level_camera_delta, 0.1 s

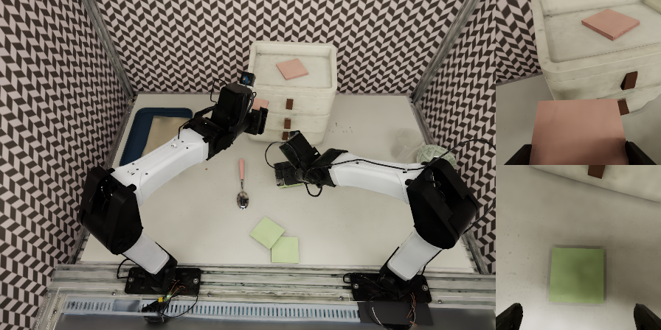R 123 777 510, -12 82 55, 98 1 19, 93. L -8 603 600, 29 48 83, 94 1 -34, 76. Camera 859, -2 82 57, 100 2 0

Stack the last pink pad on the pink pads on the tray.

R497529498499505498501 L532466529504515497459
